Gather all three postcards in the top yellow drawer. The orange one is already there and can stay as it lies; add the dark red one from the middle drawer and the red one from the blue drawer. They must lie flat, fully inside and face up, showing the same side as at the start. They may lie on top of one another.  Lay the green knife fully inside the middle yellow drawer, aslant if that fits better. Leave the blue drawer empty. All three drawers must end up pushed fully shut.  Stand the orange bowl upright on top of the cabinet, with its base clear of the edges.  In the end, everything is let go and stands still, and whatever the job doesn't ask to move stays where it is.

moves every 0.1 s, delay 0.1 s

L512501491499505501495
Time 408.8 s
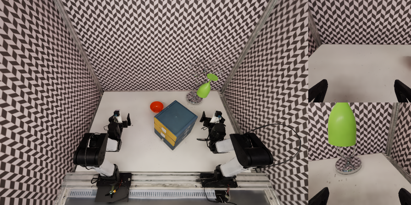C551 R594684370519505598598503481094 L437689375500515599600500500094

L524501481497509501495
L534502473496513502500
L540500471496515502495
L539504471495515503500
L538509471493515503500
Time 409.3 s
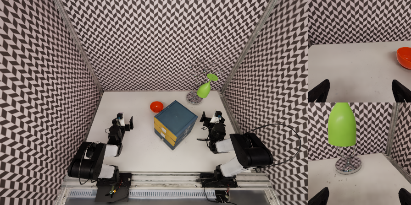C551 R594684370519505598598503481094 L448687366514516598599501486085

L538511470492515504500
L538512470492515504500
L537513469492515504500
L535515469491514505491
L534515469491513505491
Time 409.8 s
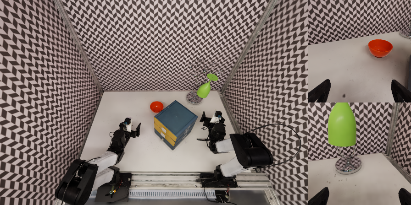C551 R594684370519505598598503481094 L462687356532520593594502467083

L533515469491513505495
L531516469491512505495
L530516470491511505495
L530514470492511505500
L530511472492511505495
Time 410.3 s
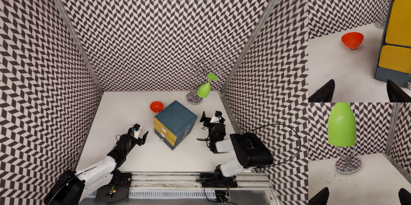C551 R594684370519505598598503481094 L479690341551530580584503445073

L530507473493510504500
L529502477495509502500
L521497485497505501500
L517496490497504500495
L516495492497503500495
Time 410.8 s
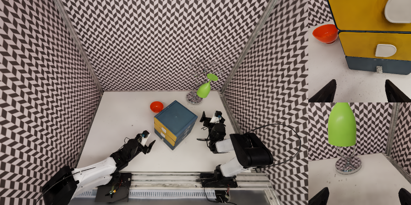C551 R594684370519505598598503481094 L490693331561538570574503433066

L517495491498504499500
L515495492498503499500
L512495494499502499500
L511493496499501499500
L510492497500501498500
